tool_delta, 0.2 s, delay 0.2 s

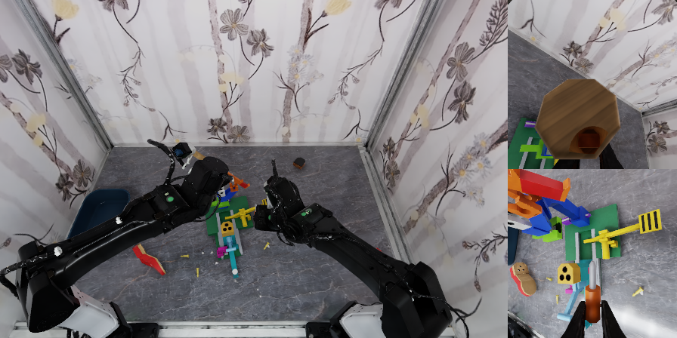R 11 730 413, -47 77 44, 88 45 15, 13. L -112 589 493, 7 41 91, 80 -57 20, 14. Camera 903, 0 77 64, 100 0 0

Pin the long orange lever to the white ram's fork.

R509485492508505497487 L500500500500500500486
